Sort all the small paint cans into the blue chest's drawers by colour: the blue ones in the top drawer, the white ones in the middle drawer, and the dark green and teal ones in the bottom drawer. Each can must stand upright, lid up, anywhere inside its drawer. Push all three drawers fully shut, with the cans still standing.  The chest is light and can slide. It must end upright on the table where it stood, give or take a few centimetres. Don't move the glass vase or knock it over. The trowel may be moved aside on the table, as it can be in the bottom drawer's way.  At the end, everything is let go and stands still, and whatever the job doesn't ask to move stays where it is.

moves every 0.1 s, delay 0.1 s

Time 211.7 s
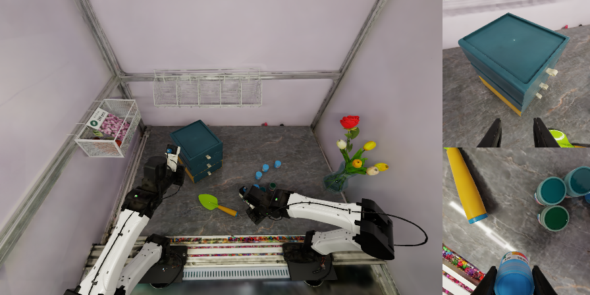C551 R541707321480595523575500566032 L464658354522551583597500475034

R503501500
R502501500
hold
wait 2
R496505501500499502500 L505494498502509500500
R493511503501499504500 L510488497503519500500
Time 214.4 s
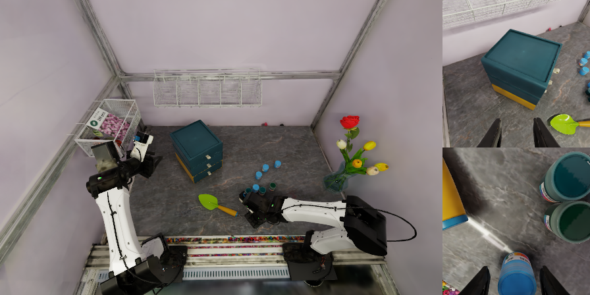C551 R542719321480595524575499566048 L445642354540550577589500454034

R497471501500500502500
R500463499500499501500
R497466500500495499500
R495474500499492497500
R477481506499486496500
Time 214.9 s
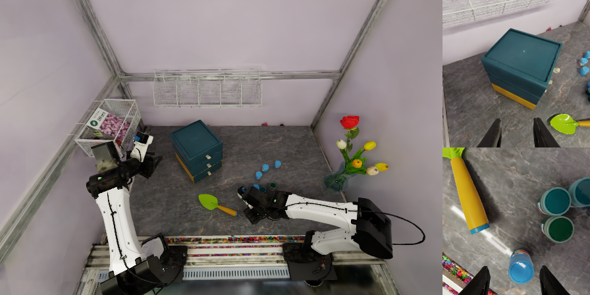C551 R538708323476594525574501567048 L445643354540551577589499454034

R461483512499481496500
R440489519499478497500
R429494521500477499500
R433504515500479500500
R442511509501482501500
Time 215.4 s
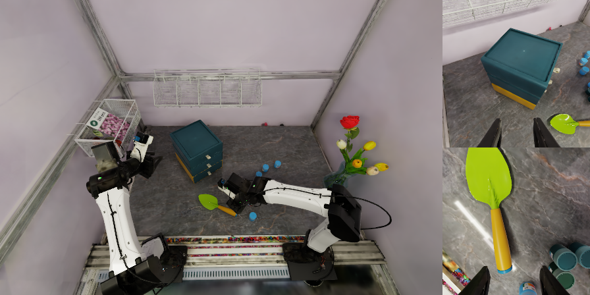C551 R517703331473594520558499581048 L445643354540551577589499454034

R462513501500487501500
R474511499500491501500
R485505499500495501500
R490500499500497501500
R493498498
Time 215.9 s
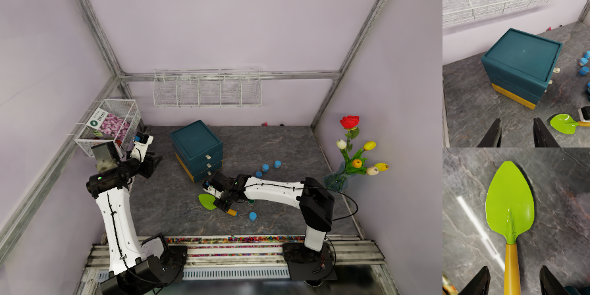C551 R505708333472595516547499588048 L445643354540551577589499454034

R495498498
R496500497
R496500497
R497500497
R498500499
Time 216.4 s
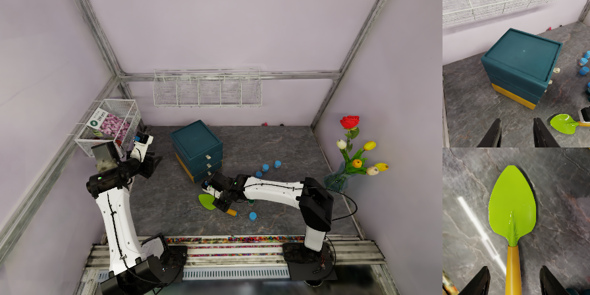C551 R504707332471594516546499589048 L445643354540551577589499454034

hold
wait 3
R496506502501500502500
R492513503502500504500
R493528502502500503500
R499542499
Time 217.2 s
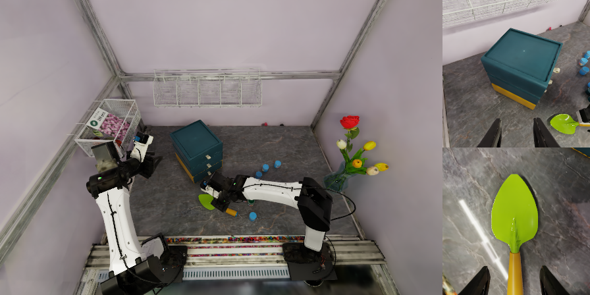C551 R502708333468593517546499589048 L445643354540551577589499454034

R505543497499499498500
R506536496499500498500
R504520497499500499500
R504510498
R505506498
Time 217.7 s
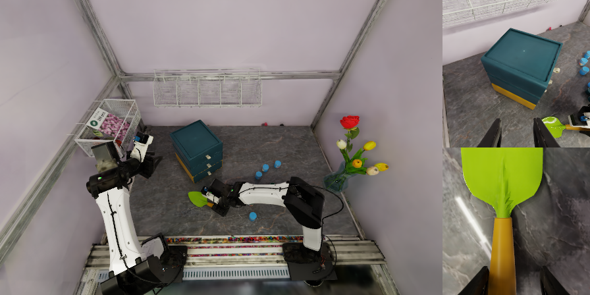C551 R502721332469594516545499589048 L445643354540551577589499454034

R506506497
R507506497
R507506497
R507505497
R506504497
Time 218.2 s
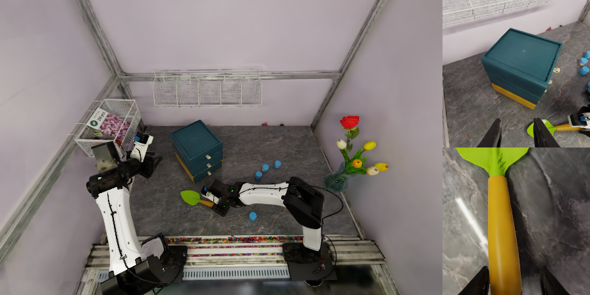C551 R502722332469594516545499589048 L445643354540551577589499454034

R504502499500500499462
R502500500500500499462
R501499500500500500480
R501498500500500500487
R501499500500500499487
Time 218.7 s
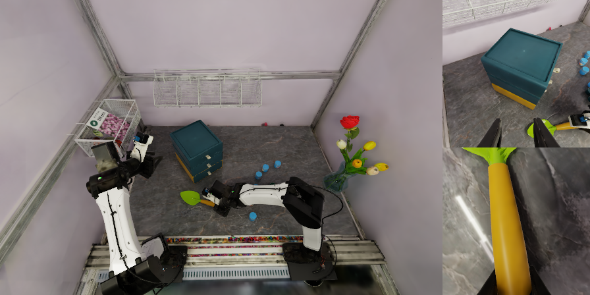C551 R503723332470594516545500589024 L445643354540551577589499454034

R501499500500500499487
R501492501
R502485501500501499490
R495479497500502499490
R488474493500503499490
R470476487501503501490
R454482483502503503490
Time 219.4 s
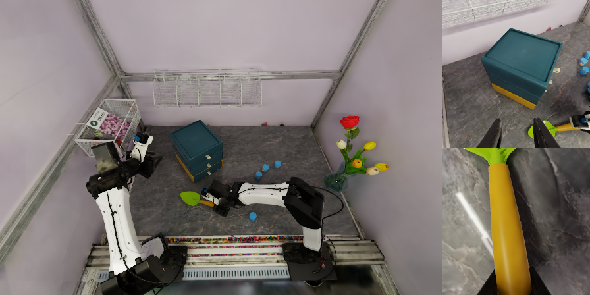C551 R502719330472595514545500589024 L445643354540551577589499454034

R456497486502502503490
R466513489
R486520497501503499490
R493518503501503499490
R494508506502503502490
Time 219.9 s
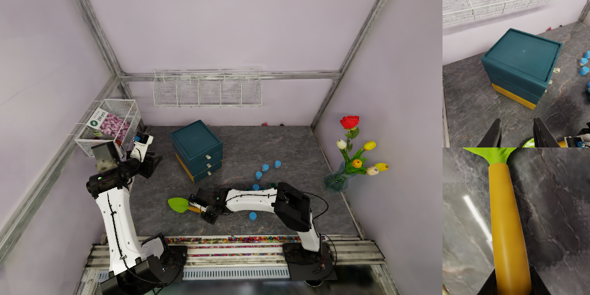C551 R490721322472595513543501590024 L445643354540551577589499454034

R493503507503502503490
R494502506503502502490
R495502506502502502490
R495502506502502501490
R495502506502502501490
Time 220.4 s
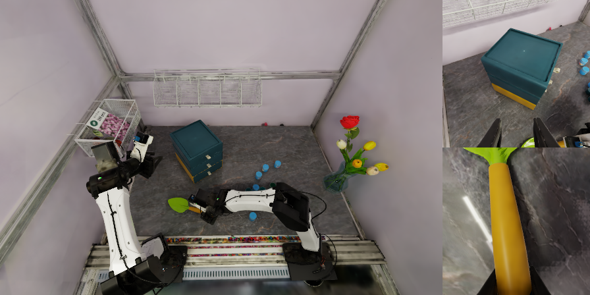C551 R490722323471595513543500590024 L445643354540551577589499454034

R496502504
R496500504
R498499503
R498499502
hold
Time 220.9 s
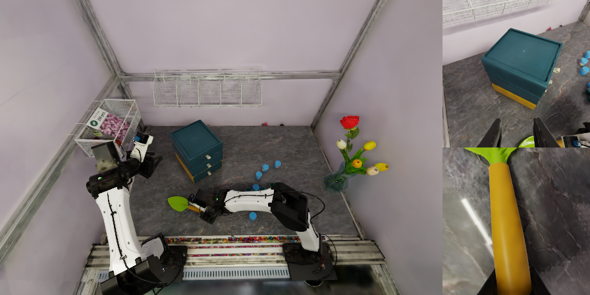C551 R489722324471594515545499589024 L445643354540551577589499454034

hold
hold
hold
hold
hold
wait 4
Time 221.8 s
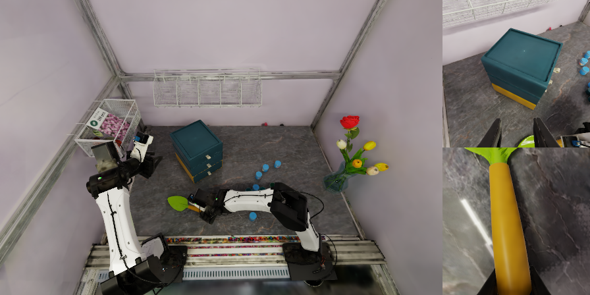C551 R489722324471594516545499589024 L445643354539551577589499454034

hold
R500499499500500501519
R500499499500500501519
R500499499500500501515
hold
hold
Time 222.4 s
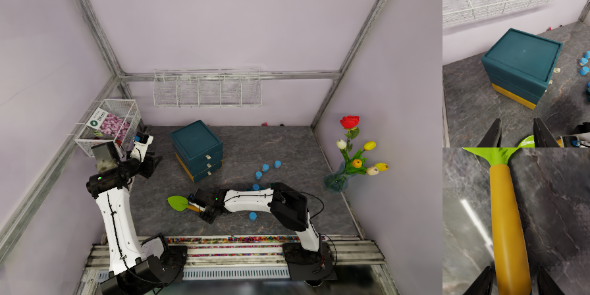C551 R488722324471594516545499589042 L445643354539551577589499454034

hold
R502494499
R503488499
R504470500500501499500
R504452501500502500500
R497434512505506509492
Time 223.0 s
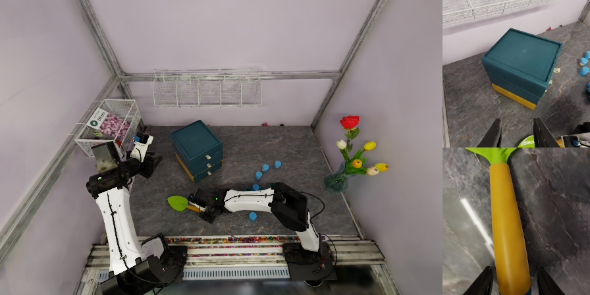C551 R489719324472595515545499589042 L445643354539551577589500454034

R494426522510509518492
R500435537516515526495
R506447550521520532500
R514472563524524532500
R514484572526525533500
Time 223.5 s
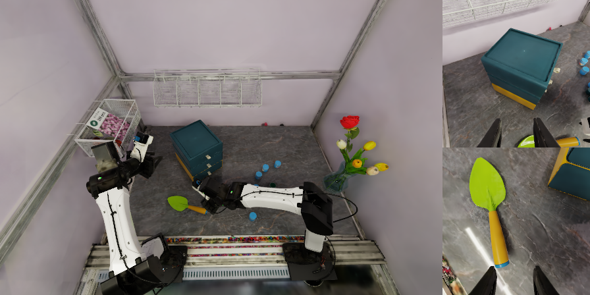C551 R490699333452582533557500582035 L445643354539551577589500454034

R510492575526523531500
R507492574526521529500
R502493564523517523500
R502502553518514517500
R503509536512509509500
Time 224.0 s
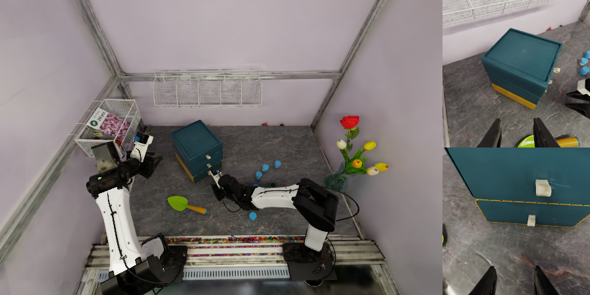C551 R497703358447556564577500564035 L445643354539551577589500454034

R504512524507506504500
R502505515505504502500
R501502509504502501500
R501501506504501500500
R501502505503501500500
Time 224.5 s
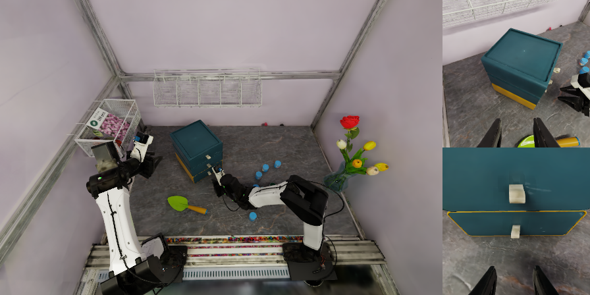C551 R498706364448549570580501560035 L445643354539551577589500454034

R502504505
R503505504
R503505503
R503503502
R501501501
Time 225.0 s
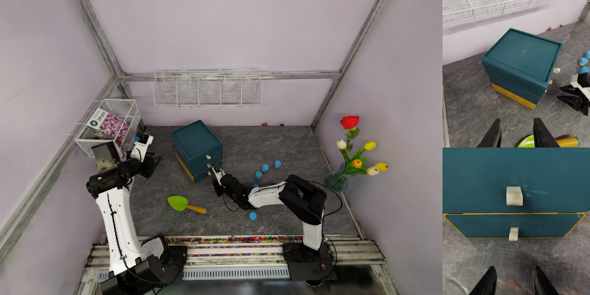C551 R498707365448548571581500559035 L445643354539551577589500454034

hold
hold
hold
R495505505
R490509510
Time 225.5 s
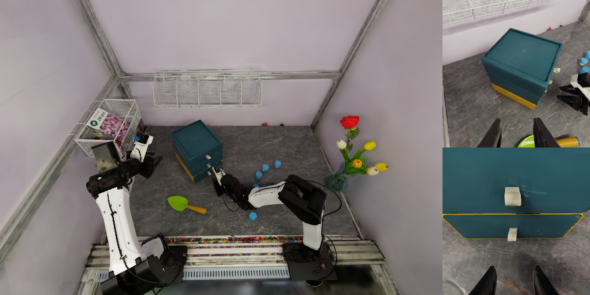C551 R498707366448547571581499559035 L445643354539551577589500454034

R481515520
R473513527500499501500
R473505527
R477498522501498502500
R484493512501497502500
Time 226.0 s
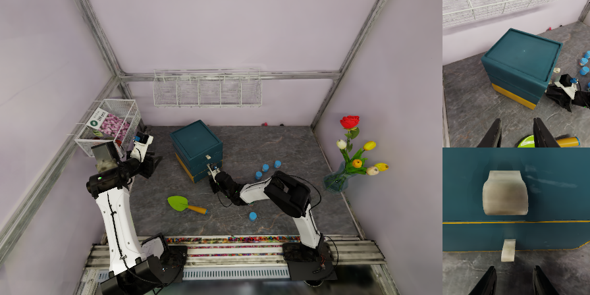C551 R493715374451549572582498557035 L445643354539551577589500454034

R488493505500497502500
R492496500499497501500
R493497499
R493497499
R493497499
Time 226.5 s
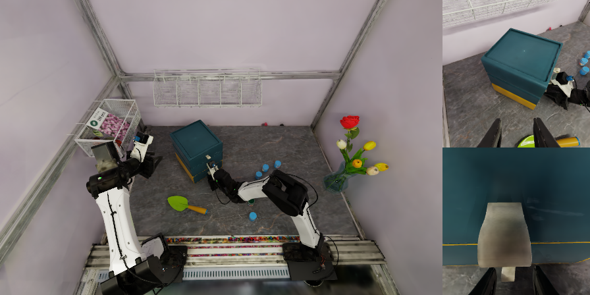C551 R491714376450547572582498558035 L445643354539551577589500454034

R494498499
R496500499
R499502499499500500475
R500502499499500500475
R500501499500500500487
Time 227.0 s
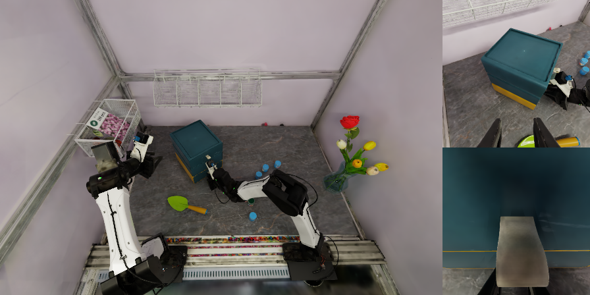C551 R489713376448548571581499559019 L445643354539551577589500454034

hold
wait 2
R503498495500501501506
R507496491501501502500
R517496479
R528495467501502502500
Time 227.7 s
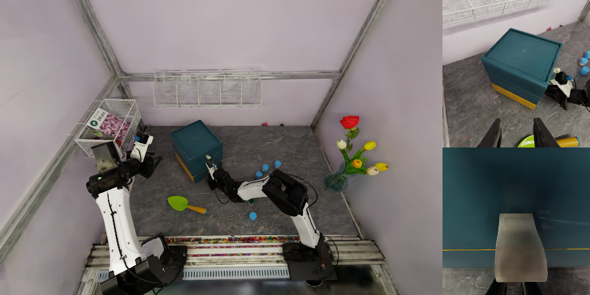C551 R490713375448547571581500559014 L445643354539551577589500454034

R536496457
R538496455
R538496454500503499500
R538497454
R536498457
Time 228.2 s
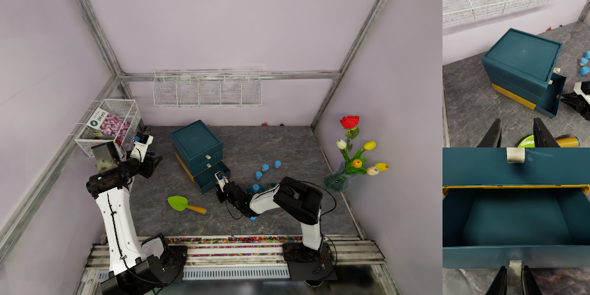C551 R502713359448546572581500559014 L445643354539551577589500454034

R534498459500502499500
R526499468500501499500
R520500476500500498500
R512499486
R508499491
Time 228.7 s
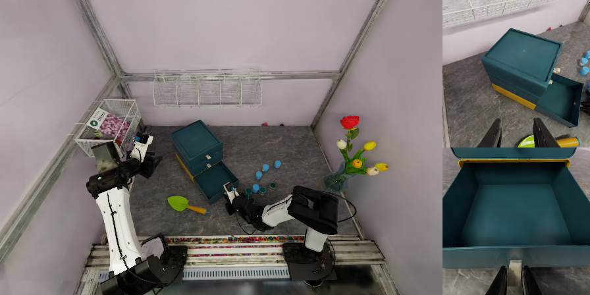C551 R512713346449547572581500558014 L445643354539551577589500454034

R507499494
R506499494
R506499494
R506499494
R505499496
R503499498
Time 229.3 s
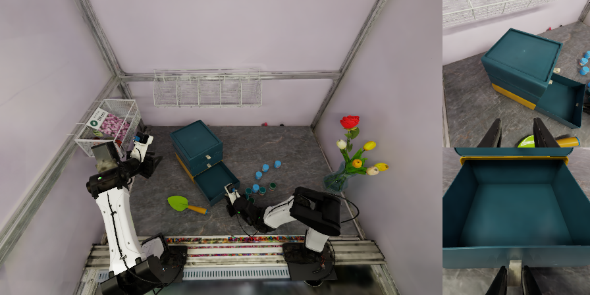C551 R513713344449547572581500558014 L445643354539551577589500454034

R502499500
hold
hold
R501499502
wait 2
R500499501501500500521
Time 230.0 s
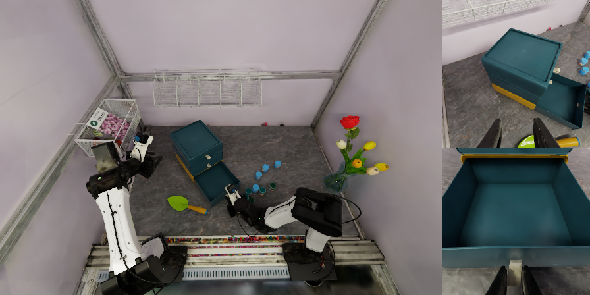C551 R513713344449548571581499559014 L445643354539551577589500454034

R500499500501500500521
R499499501500500501513
R498497502
R498497502
R498497501
R501494496
R505492492
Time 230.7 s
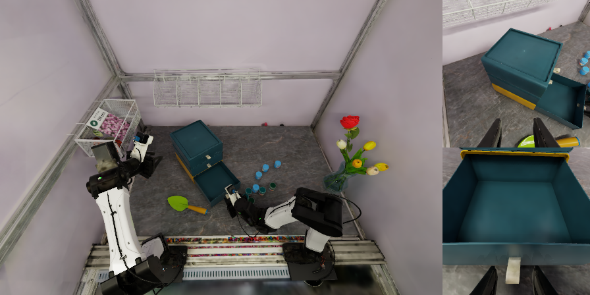C551 R514714344449548571580497559034 L445643354539551577589500454034

R507489484499497501500
R508491479498494499500
R514493473495482495515
R520496470492471491515
R535498474491464489508
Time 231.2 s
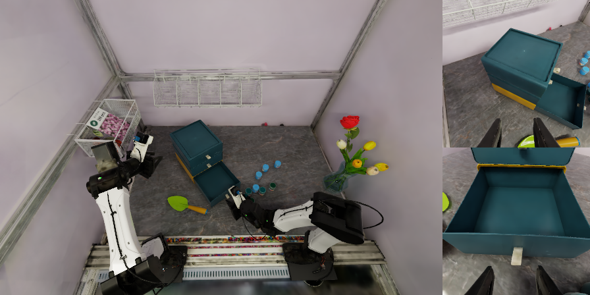C551 R517706338442547567575500566044 L445643354539551577589500454034

R546499479490461489500
R548506487493467491500
R542512489495471494500
R529521489494480495500
R520522492494487496500
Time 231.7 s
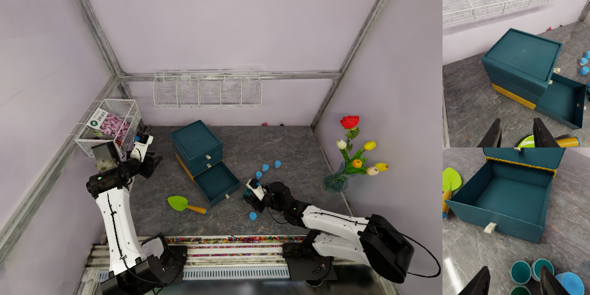C551 R537701341431553550557497582048 L445643354539551577589500454034

R507515491496491498500
R500509490497492500500
R498507491497494500500
R498507492497495500500
R498507493496496500500
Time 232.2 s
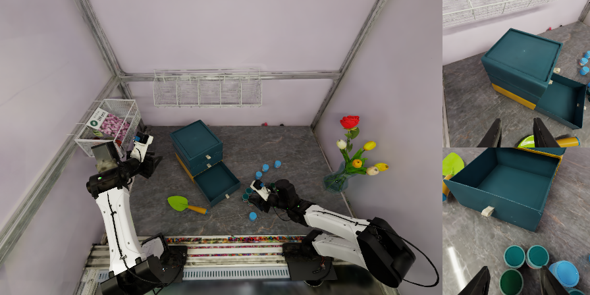C551 R541704341429555544551497586048 L445643354539551577589500454034

R499507494496497500500
R499507495497498500500
R500505496
R500503498
hold
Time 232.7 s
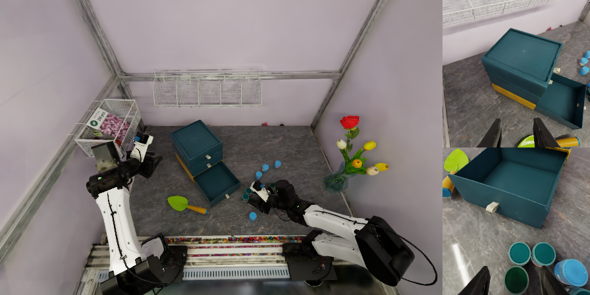C551 R540705339428556541549500587048 L445643354539551577589500454034

hold
R499498501
R499498501
R500498501
R500498501
R500498501
R500498501
R500498501
R500498501
R500498501
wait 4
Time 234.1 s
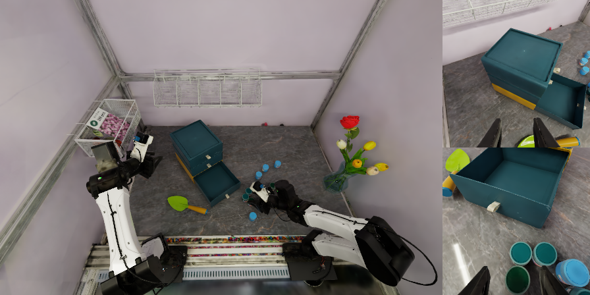C551 R540705339428556540549500587048 L445643354539551577589500454034

hold
R499501504503500501500
R498503507505500503500
R499514507505500503500
R501526505503500502500
R502528501501500501500
R501523500500499501500
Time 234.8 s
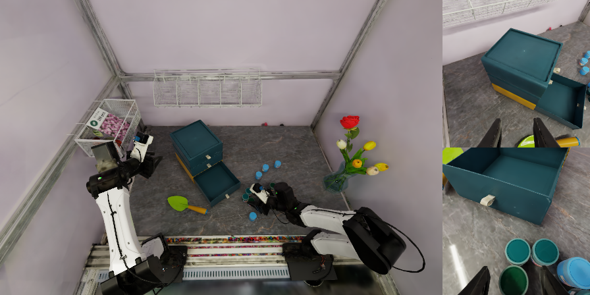C551 R541712339428556541550500587048 L445643354539551577589500454034

R499511500501499501500
R499504500500499501500
hold
R500502498
R500502497
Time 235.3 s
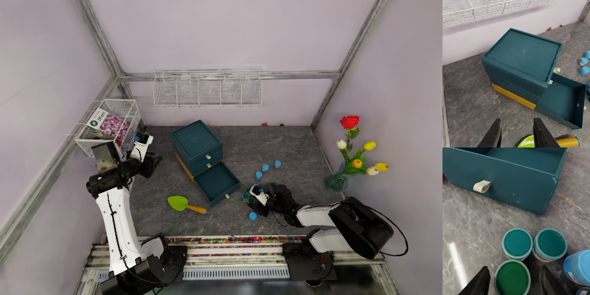C551 R541716340429556542550500587048 L445643354539551577589500454034

R500502497
R500502497
R500503497
R500502497499498500478
R500502498500499500478
R500502499500499500488
R500502499500499500495
R500502499499499500495
